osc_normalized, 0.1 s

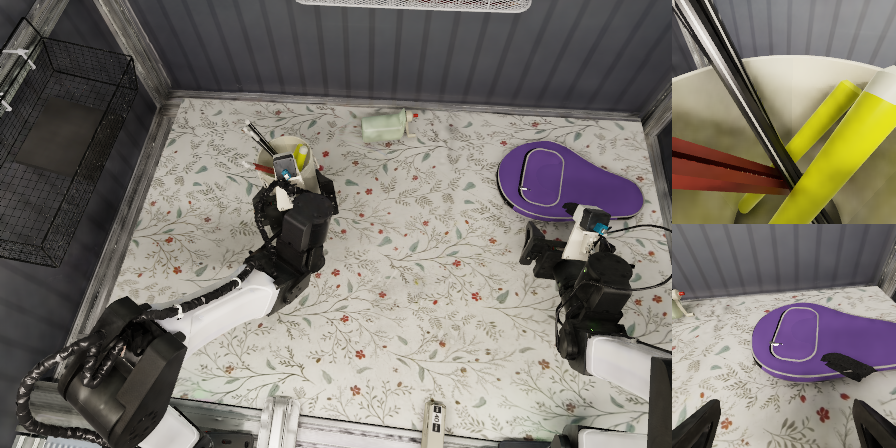R 376 -334 104, 94 -5 -34, -9 -99 -10, 94. L 441 142 176, 93 23 -28, 24 -97 1, 89. Camera 5 3 873, 45 7 -89, 3 -100 -7

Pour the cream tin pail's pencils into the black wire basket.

[0.000, 0.000, 0.000, 0.000, 0.000, 0.000, -1.00, 0.022, 0.094, 0.095, -0.033, 0.043, 0.074, -0.60]
